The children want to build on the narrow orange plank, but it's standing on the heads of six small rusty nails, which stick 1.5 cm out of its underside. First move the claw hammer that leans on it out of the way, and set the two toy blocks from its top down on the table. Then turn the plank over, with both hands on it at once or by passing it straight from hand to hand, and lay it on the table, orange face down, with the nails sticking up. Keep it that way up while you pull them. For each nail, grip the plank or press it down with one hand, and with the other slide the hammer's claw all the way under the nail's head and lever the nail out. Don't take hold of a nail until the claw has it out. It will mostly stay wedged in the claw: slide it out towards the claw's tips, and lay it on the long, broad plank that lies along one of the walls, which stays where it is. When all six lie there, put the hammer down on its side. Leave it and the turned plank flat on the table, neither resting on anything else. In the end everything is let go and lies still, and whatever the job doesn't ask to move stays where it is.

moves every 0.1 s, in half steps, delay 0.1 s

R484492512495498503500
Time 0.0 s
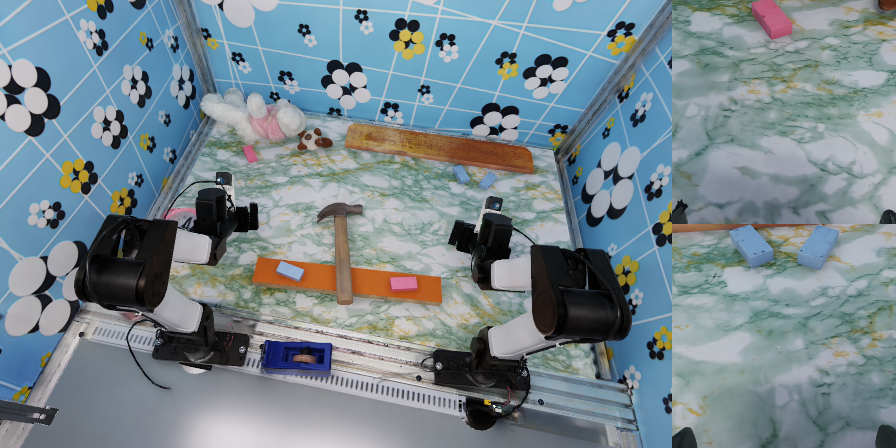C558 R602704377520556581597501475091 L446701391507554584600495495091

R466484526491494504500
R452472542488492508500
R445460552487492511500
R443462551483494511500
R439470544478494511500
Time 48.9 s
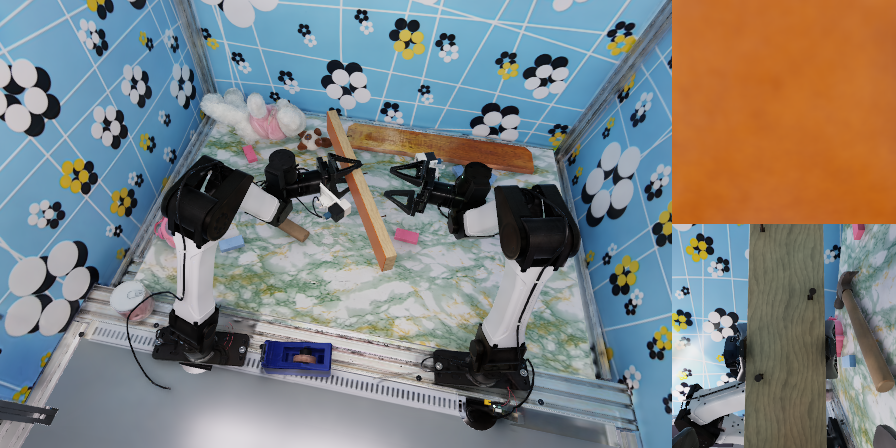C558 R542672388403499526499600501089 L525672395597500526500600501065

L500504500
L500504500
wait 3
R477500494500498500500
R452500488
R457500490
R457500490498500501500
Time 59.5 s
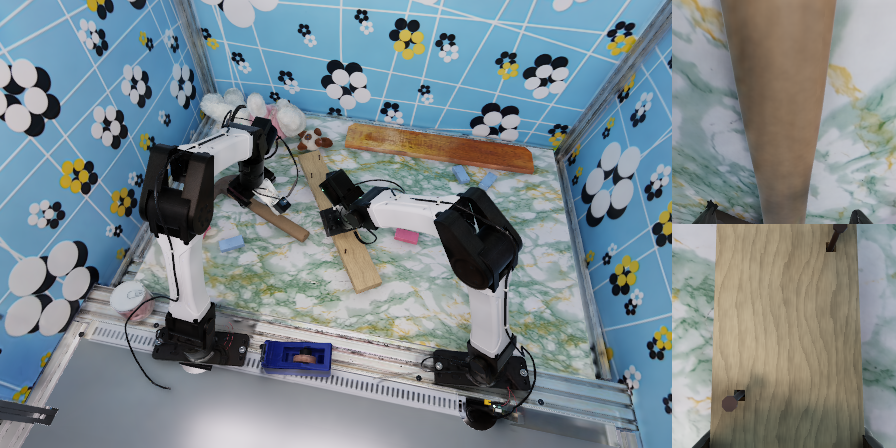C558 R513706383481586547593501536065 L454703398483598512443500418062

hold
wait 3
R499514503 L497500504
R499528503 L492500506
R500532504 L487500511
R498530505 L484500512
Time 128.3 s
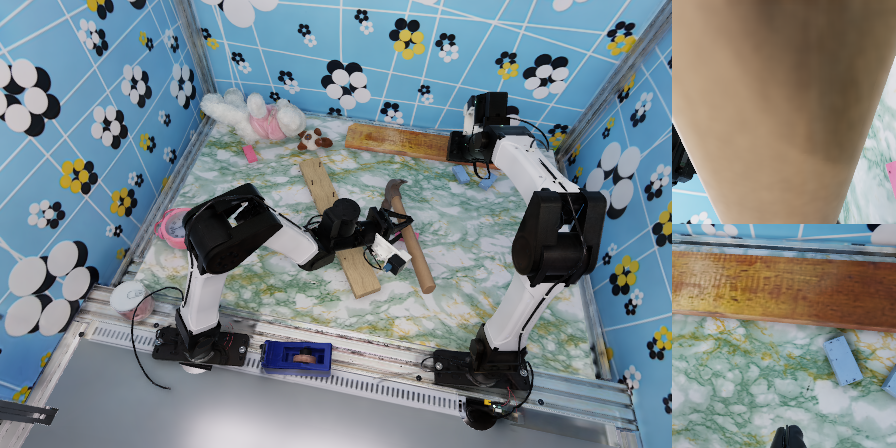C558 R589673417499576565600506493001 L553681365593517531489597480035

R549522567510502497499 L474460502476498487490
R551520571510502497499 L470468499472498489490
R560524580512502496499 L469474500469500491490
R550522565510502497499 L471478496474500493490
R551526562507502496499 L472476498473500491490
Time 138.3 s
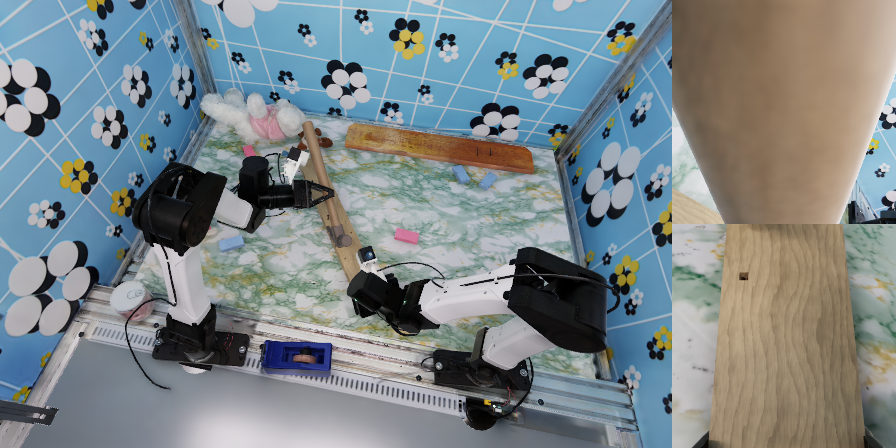C558 R529712339477577560594501535065 L508682387597514521523418448035

R498498501500500500488 L495494518506504499490
L495494518506504499490
L495494516504504500490
L494496514
L494496510
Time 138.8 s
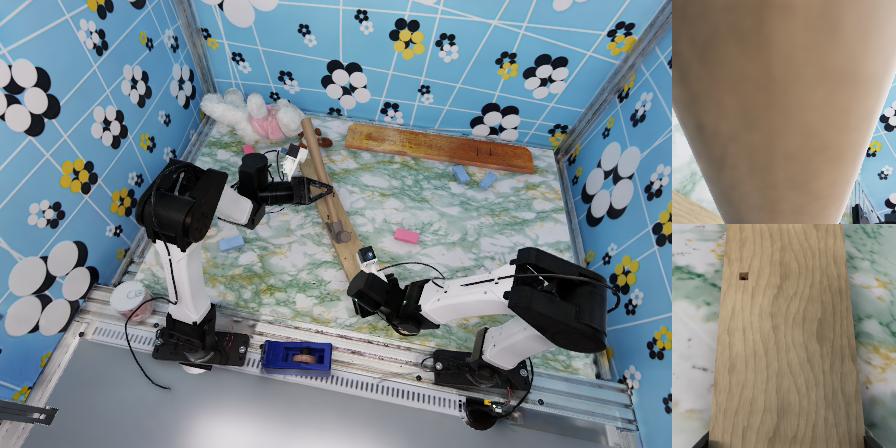C558 R529712339477577560594501535065 L507683390597513521523418447035

L496496506
L498496501
hold
hold
hold
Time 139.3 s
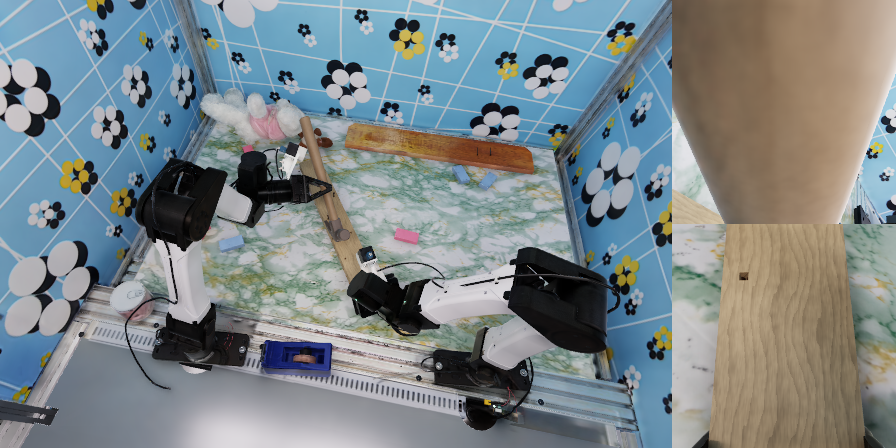C558 R529712339477577560594501535065 L507683392597513522523419447035

hold
hold
hold
hold
hold
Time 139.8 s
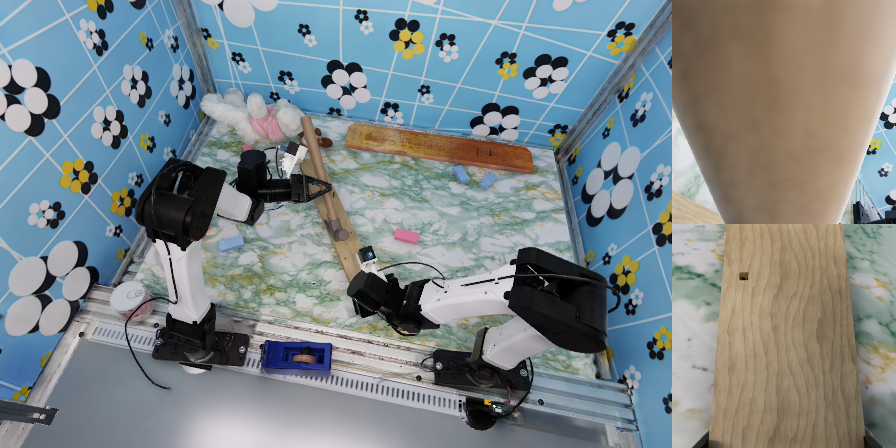C558 R529712339477577560594500535065 L506682391597513520522419446035

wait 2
L500510500
L500522500
L498524505
L494528510
L489532519495496503490
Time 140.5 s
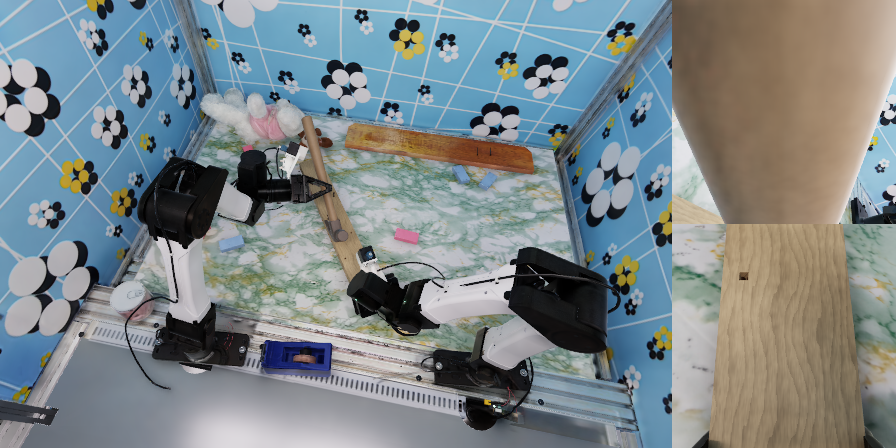C558 R529712339477577560594500535065 L507682391598511517519419444035

L485534528493494504490
L482530536494490505490
L477526540494488505490
L479522539495488507490
L484518539495490507490
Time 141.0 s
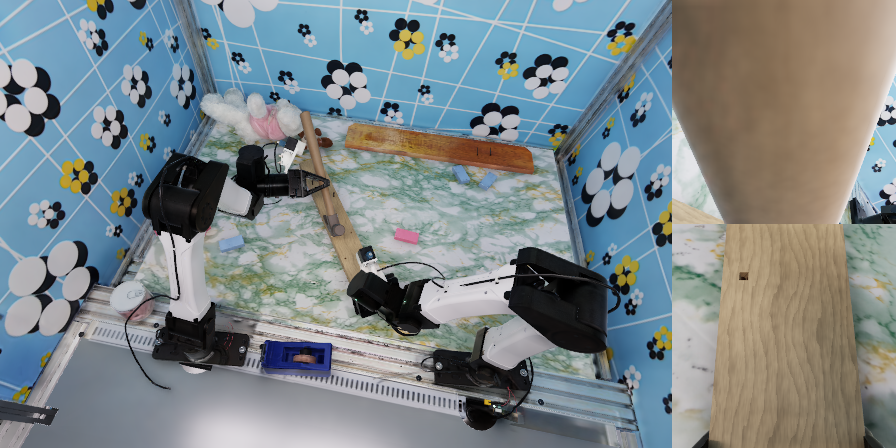C558 R529712339477577560594500535065 L505682396598510516517419444035

L486512534496492506490
L488508530497492504490
L487508529508490507490
L486510531518486509490
L489502519529486513490
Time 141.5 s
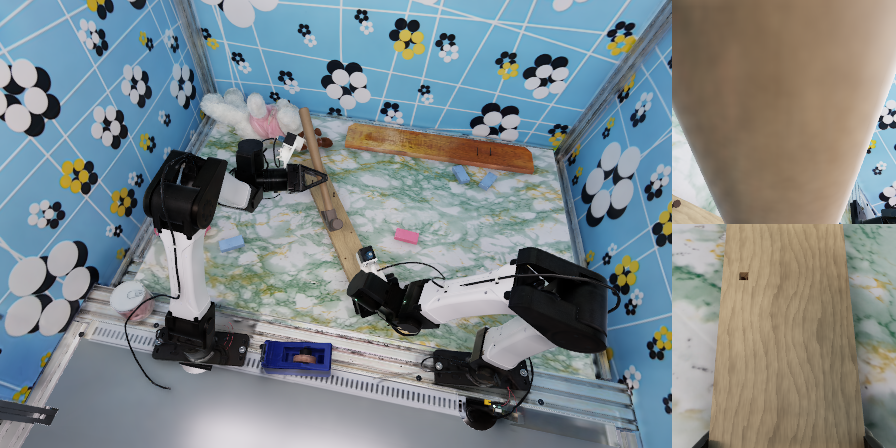C558 R529712339477577560594500535065 L504683399598511515518418446035

L492496506538484517490
L496492496546482520490
L496488488553480521490
L496486484555478522490
L498486483555480522490
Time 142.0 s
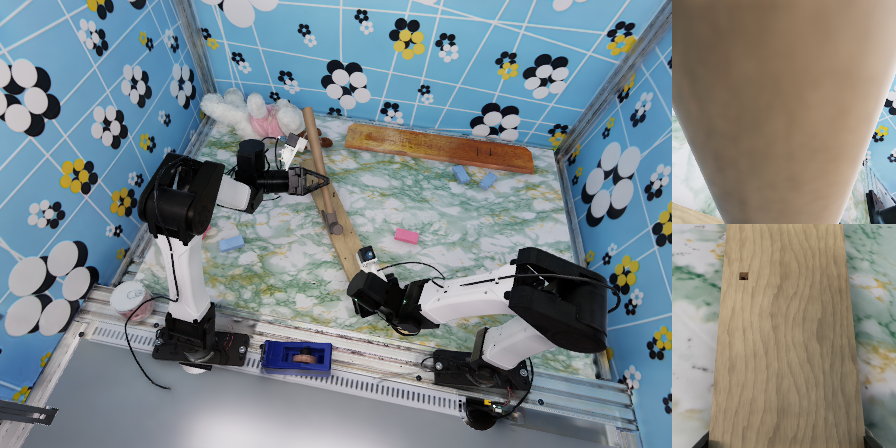C558 R529712339477577560594500535065 L505681396598513516520427434035

L500486482555480522490
L501486479555482522490
L501486479555482522490
L501486479556482523490
L501486479558484523490
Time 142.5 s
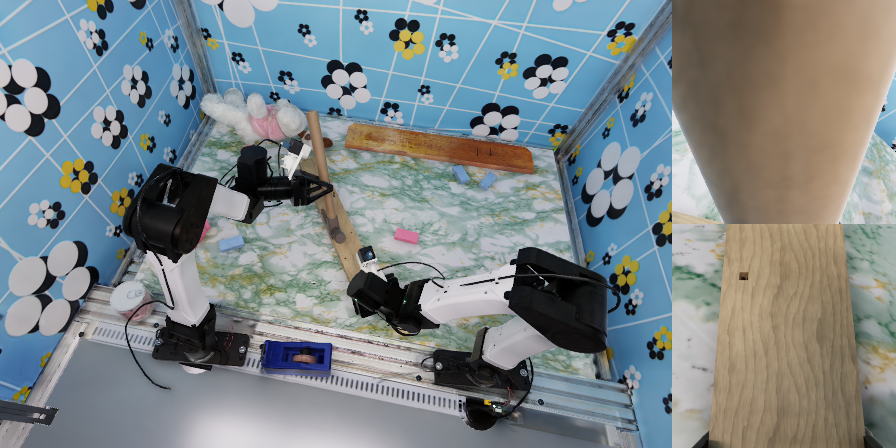C558 R529712339477577560594500535065 L507677389596516522527446421035

L502488477558484523490
L502488477558484523490
L504488476560484522490
L503490479560484522490
L499492480557482521490
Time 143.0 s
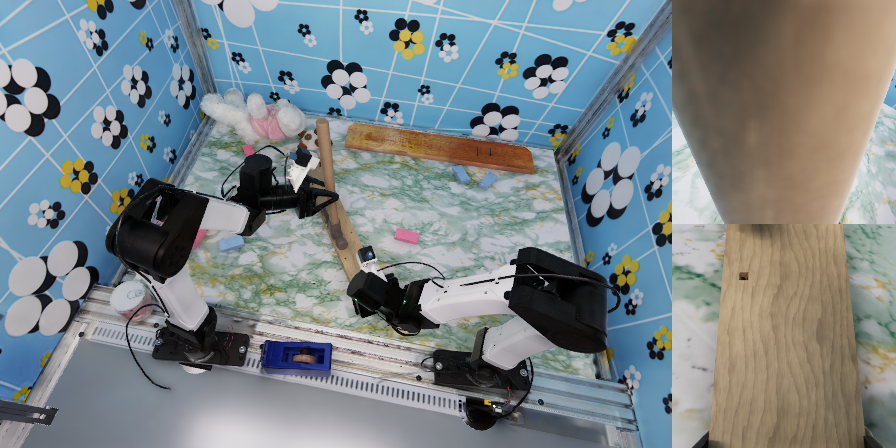C558 R529712339477577560594500535065 L510675381595518526531470410035

L497494481554482520490
L496496484552482519490
L496496487552482519490
L496498482547484519490
L501494470540490514490
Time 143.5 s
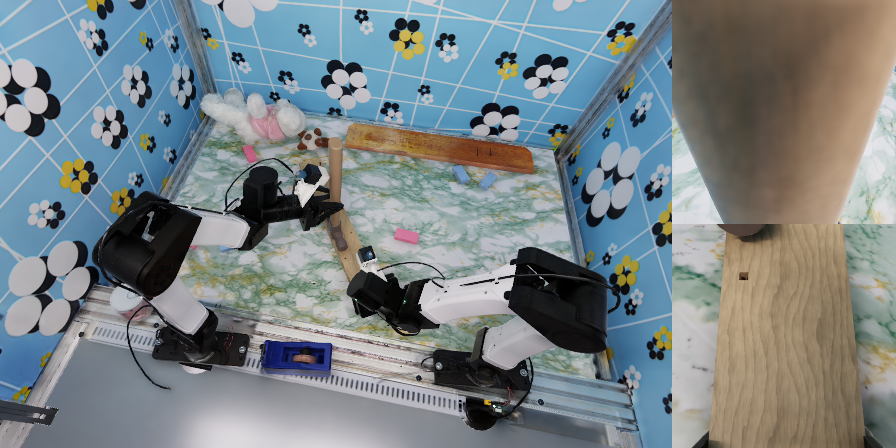C558 R529712339477577560594500535065 L513674376592520533534499406035

L506490462531494509490
L500488473522494505490
L496486484514494502490
R500500500501500502521 L491486495509492500490
R500500500501500502521 L490482498508492498490
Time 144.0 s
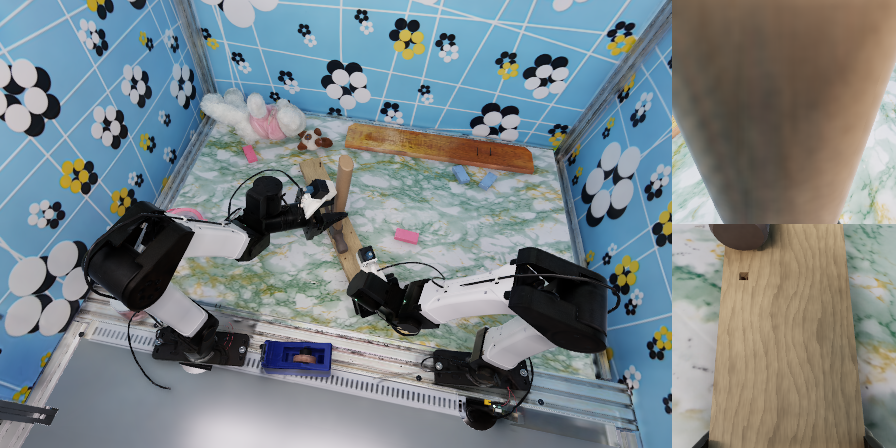C558 R529712339477577560594501535067 L515673371592520535533513406035

R502494499500500500516 L490480498508492498490
R507494496 L490476498508492498490
R511482495 L493472499508492498490
R511470495499500494500 L494470501510492497490
R514458493498500492500 L494466501511494495490
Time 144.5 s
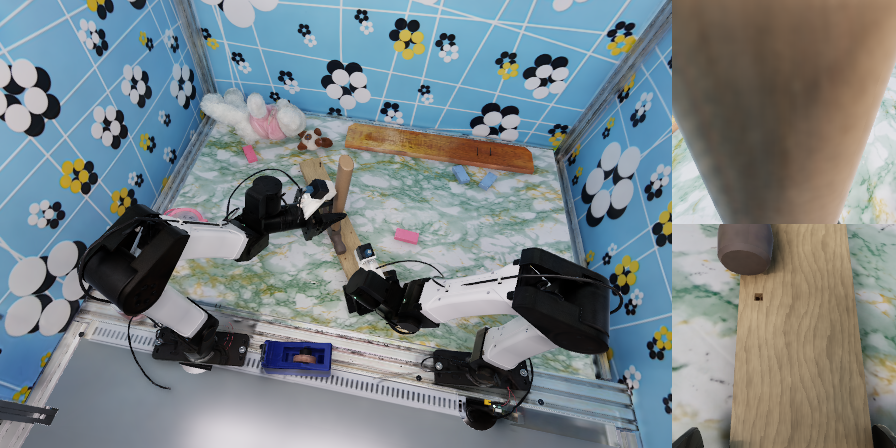C558 R527708340474575561593504535085 L514674370591522535533512407035

R518452491497500490500 L496462502511494495490
R530442494495500489500 L496460502513494494490
R541436497493500486500 L497456504513494494490
R540458496492500484500 L498456505513494494490
R556476506489500483500 L498452505514494493490
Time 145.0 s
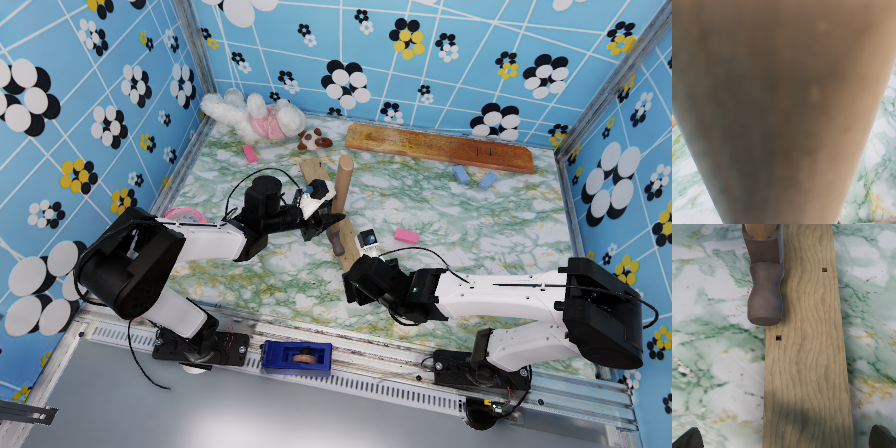C558 R526693341470572563593507536085 L513674370591524535534511406035

R572492514484500481500 L501448506514494493490
R583490524483502484500 L502444508516494492490
R574484524485498487500 L502440508516494492490
R563484518484496490500 L502410508521496492490
R558490514484494490500 L501382506525496492490
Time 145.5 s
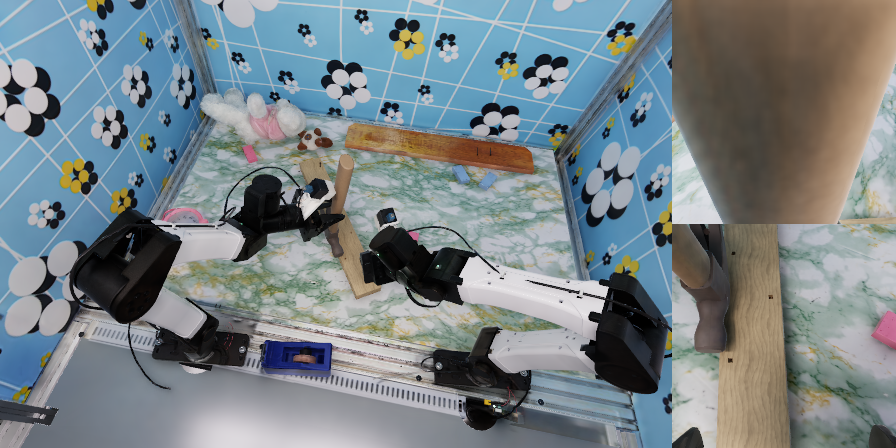C558 R537686348476575562595506530085 L513673369590525535534510406035

R542498504484492490500 L503384505525496492490
R542496504485492492500 L504402503538500497490
R546492506485492492500 L503434496548502503490
R555484515484494495460 L501462493555504511490
R555480515485494496460 L502464490560506513490
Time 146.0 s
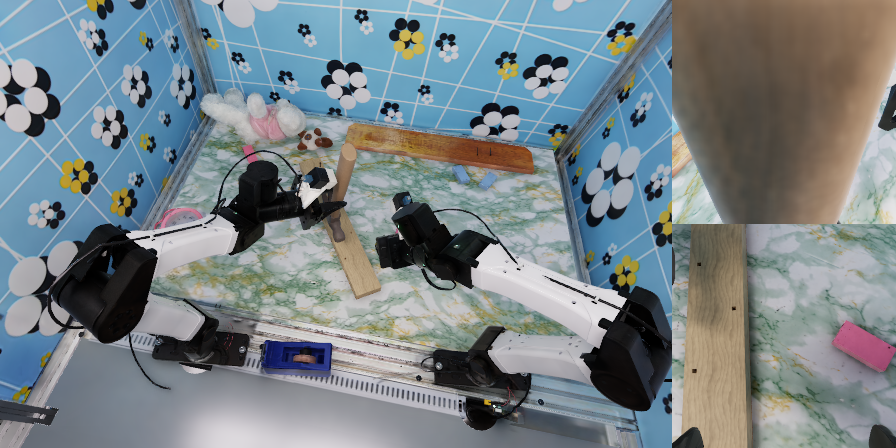C558 R545683354478578558596505528076 L514661369591521536531523408035

R554482514483494497460 L499460489566506512490
R552484510482492495478 L499456489571506512490
R553484512482492495487 L498456487571506512490
R551488513480492496500 L497458486571506512490
R554492514479492497500 L497462486571506512490
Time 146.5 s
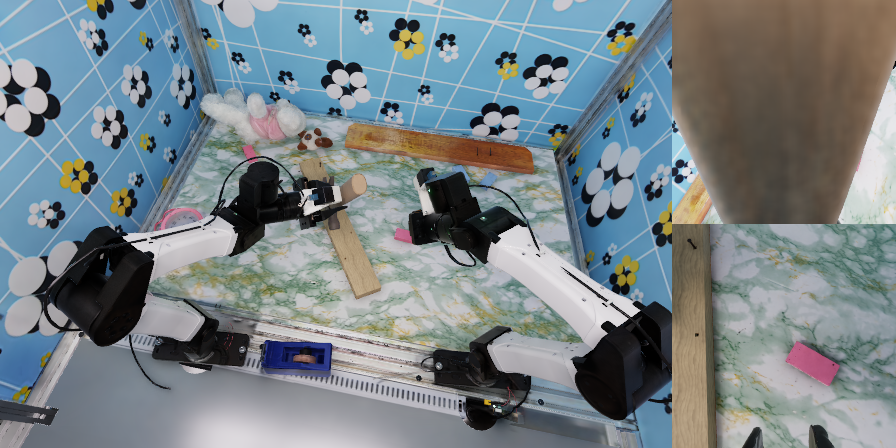C558 R557675363480579557597506525024 L515660368592520534519553417035

R554494514477492498500 L497466486571506512490
R555488515477492498500 L499470485569506513490
R555486515475492499500 L500470487571506512490
R545482523474494502500 L520478486570508510490
R537480529470494503500 L536488487572506509490
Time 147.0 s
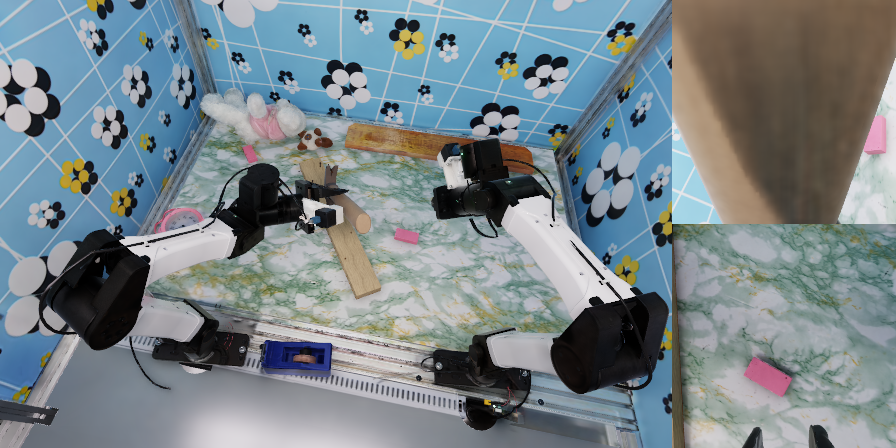C558 R570668372483583553597506521024 L515660365592520532505579439035

R516494510473494504500 L532486493555504504490
R493500504473494504500 L543502501548500503490
R477508494471496505500 L549508509542496499490
R470502503473498504500 L555508513541494497490
R476506496476500505500 L545494509535494494490
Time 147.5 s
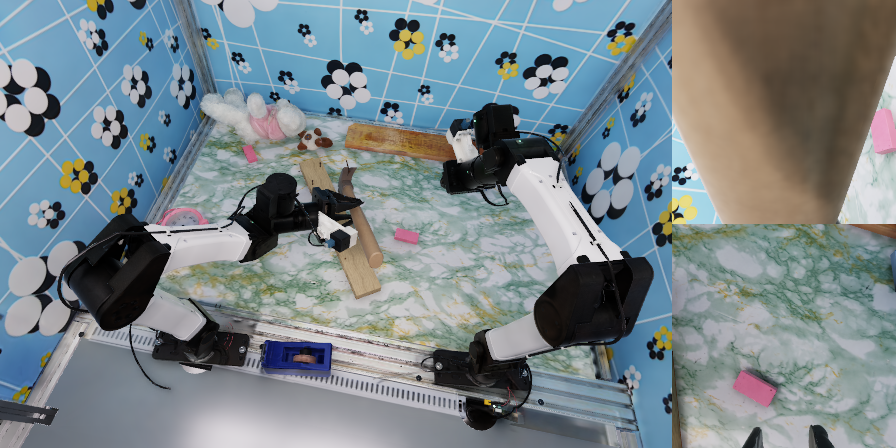C558 R573662381483586547598508521024 L524666362593521529492591459035

R472512489476500505500 L536474514535492489490
R472514485478502504500 L531456518535492485490
R470514488478502504500 L534452519534492483490
R473514486479504504500 L535452516530494485490
R482516487481504503500 L530448516530494483490
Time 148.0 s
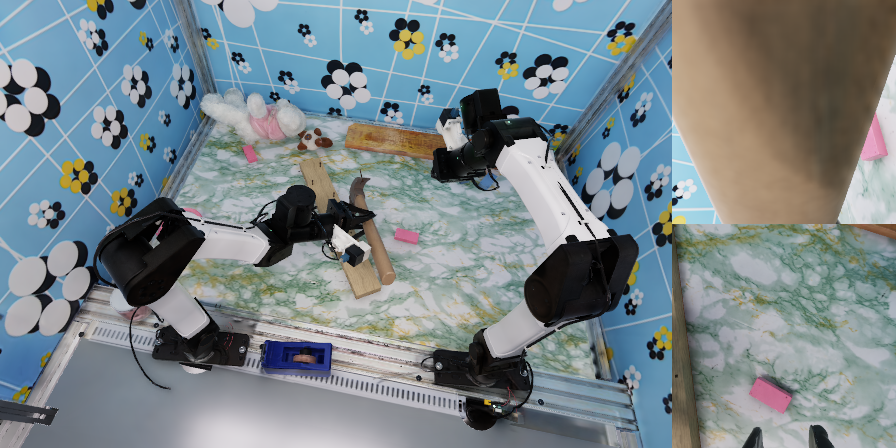C558 R567660385481588543597511521024 L531674361593524528486593466035

R486516485481504503500 L526444516527492482490
R488518484481504503500 L524444517527492482490
R487516487482502500500 L525446514524492481490
R486516485482502500500 L525448514524494481490
R488516486482502500500 L521446514522494482490
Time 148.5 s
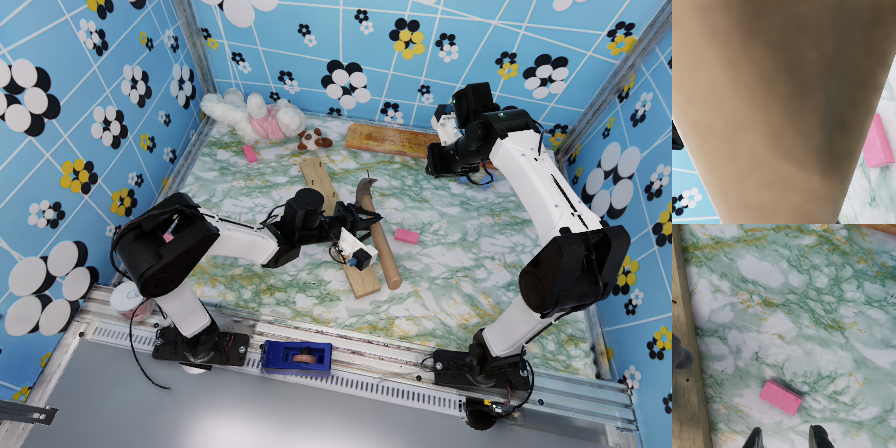C558 R565659387481589541597512519024 L535675361593524528485595471035

R493518481485502501500 L516442514522492482490
R498520479485502501500 L512438514520492481490
R498522479485502501500 L512438514520492481490
R498522479485500501500 L510440515517492480490
R500522478487500500500 L510440515518492482490
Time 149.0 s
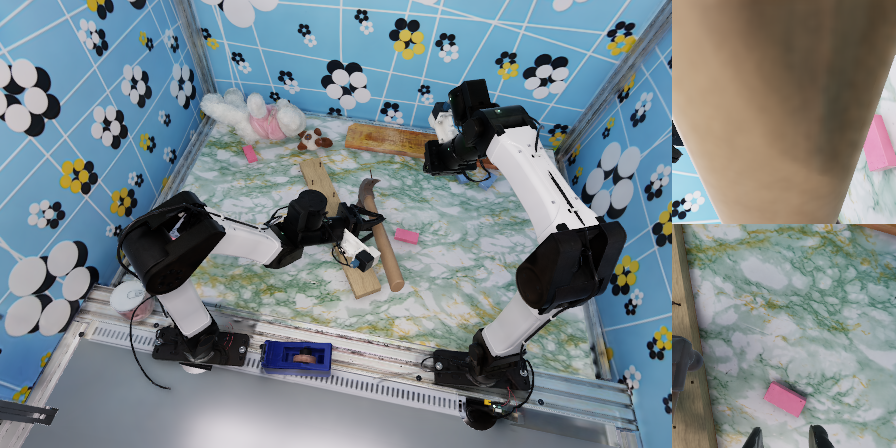C558 R564659387481589541597513518024 L536676362593523529485595474035

R499520480487500500500 L508444512516494483490
R497516486489500501500 L504454509513496485490
R497514490491500500500 L503466505510498488490
R497508495 L501478502505498493490
R496502497 L500486500
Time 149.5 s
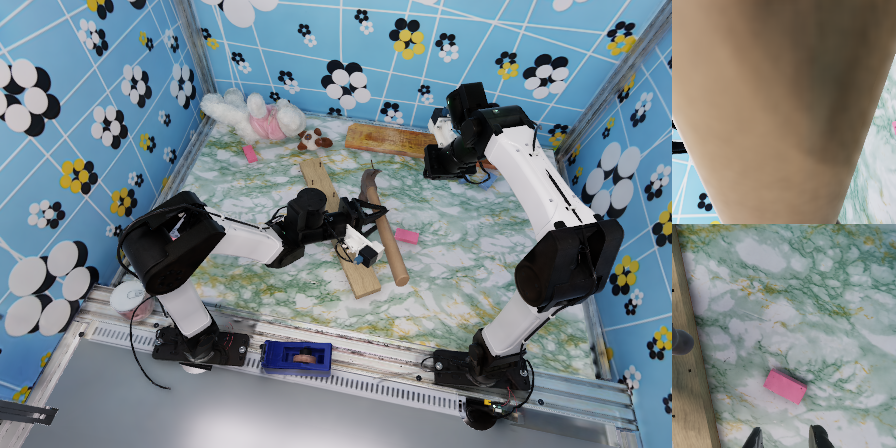C558 R564661385482592535598513517024 L537670363593515533491597479035

L500494500
L499496498
L499496498
L499496498
L499496498
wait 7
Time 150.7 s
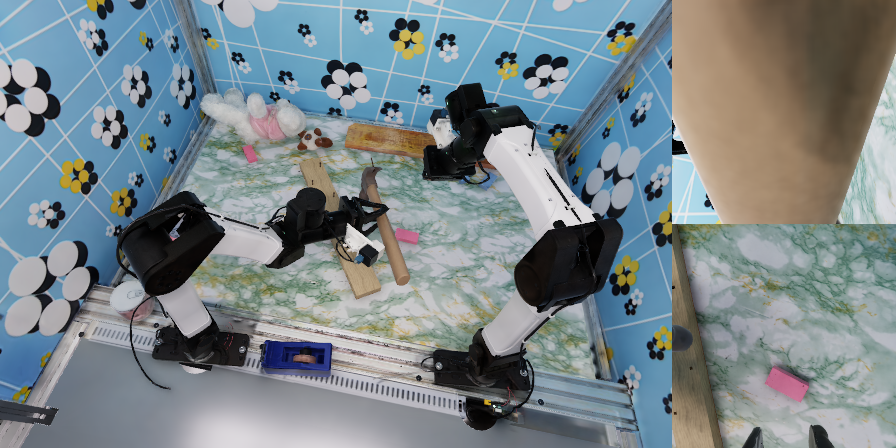C558 R563662384481592534598514517024 L537669363593514533493598480035

hold
L500504500
L500504500
R484494512498502501500 L527520500506502504490
R469488522496502502500 L549534500513504505490
R459486529494504501500 L567546500517504507490
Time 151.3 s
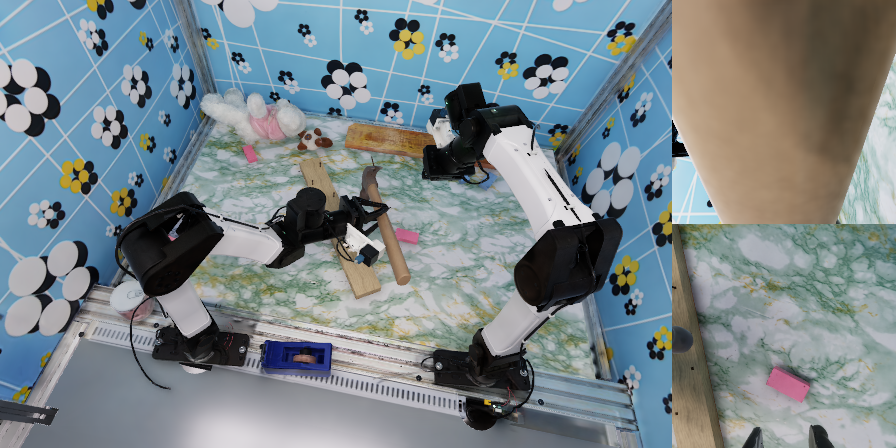C558 R562661385481592535598514517024 L539668363594513533493598482035

R473492518493504499500 L550548502515502508490
R486500507490506498500 L537546506515500508490
R494500501490506498500 L529536510516498505490
R492498506492506497500 L535528512517498503490
R491500504492504497500 L533528508516498501490
